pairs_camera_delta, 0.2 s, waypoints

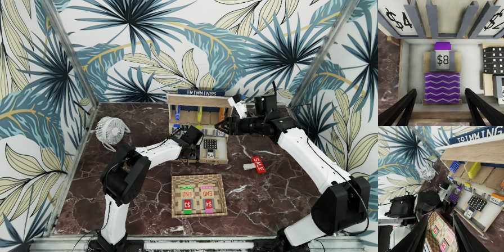R 122 2 790, -80 4 59, 59 -2 81, 43. L -21 123 975, 2 17 99, 100 4 -2, 87. Camera 879, 2 -62 -78

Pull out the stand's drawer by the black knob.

R: position x=+0 y=+1 z=+0 rotation rx=+0.2 ry=+0.5 rz=-0.2 grip=+1 | L: position x=+4 y=-4 z=+13 rotation rx=+0.8 ry=+1.1 rz=+0.3 grip=+1
